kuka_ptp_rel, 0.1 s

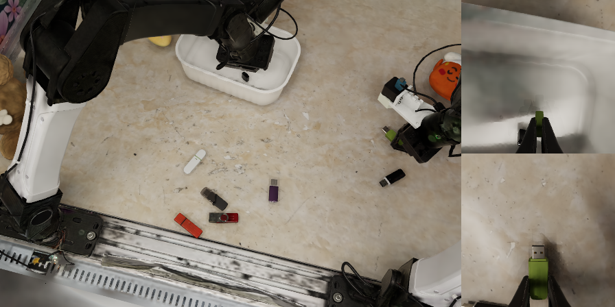R joints -8 97 53 -34 -18 -59, 317 -301 25, 20 27 -94, 80 -59 0, 18. L joints -35 127 94 -34 1 -31, 420 14 33, 30 -22 -93, -11 -97 19, 6. Camera -90 -55 733, 39 9 -92, 24 -97 0

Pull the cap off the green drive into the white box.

R: PTP_REL {A1 -0.01, A2 0.03, A3 0.05, A4 -0.09, A5 0.04, A6 0.07}
R: GRIP(0.0)
L: GRIP(0.0)
